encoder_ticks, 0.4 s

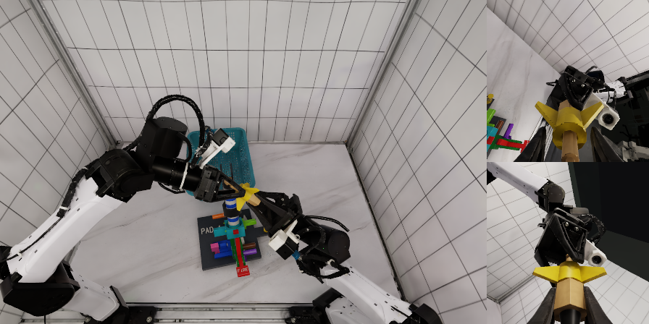R joints 30 54 22 75 -37 -37, 175 -89 404, 21 81 55, 26 -59 77, 25. L joints -47 87 109 -55 41 -24, 184 -46 427, -5 -91 -41, -69 -27 67, 42. Camera -123 -60 886, 65 0 -76, 0 -100 0
2387,2661,2303,2904,1630,1622,25,1512,3034,3286,1427,2511,1771,42

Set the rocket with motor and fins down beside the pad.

2387,2661,2303,2904,1630,1622,14,1633,3066,3462,1221,2585,1887,42
